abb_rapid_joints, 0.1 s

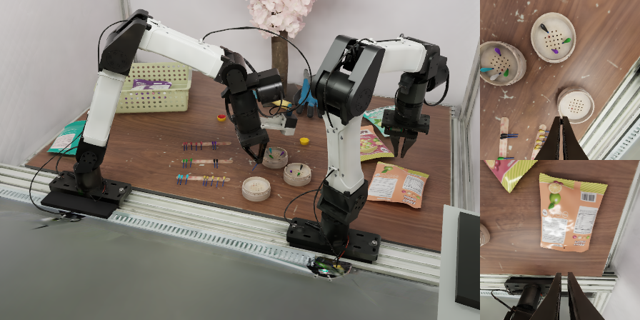R joints -29 79 65 -74 -1 -30, 204 -415 139, 4 1 -100, 1 -100 -1, 11. L joints -68 111 85 -50 2 -7, 158 -85 84, 6 -24 -97, -87 -48 7, 4. Camera -916 -390 828, 79 26 -56, 31 -95 0
T_ROB_R: MoveAbsJ [-29.2,78.5,64.5,-73.8,-1.3,-29.9], vmax, fine, tool0;
T_ROB_R: g_MoveTo 11.0;
T_ROB_L: MoveAbsJ [-67.6,111.0,85.2,-50.0,1.8,-6.8], vmax, fine, tool0;
T_ROB_L: g_MoveTo 4.4;

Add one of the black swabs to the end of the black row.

T_ROB_R: g_MoveTo 11.2;
T_ROB_L: MoveAbsJ [-61.4,109.7,85.8,-59.4,1.3,-32.5], vmax, fine, tool0;
T_ROB_L: g_MoveTo 2.6;
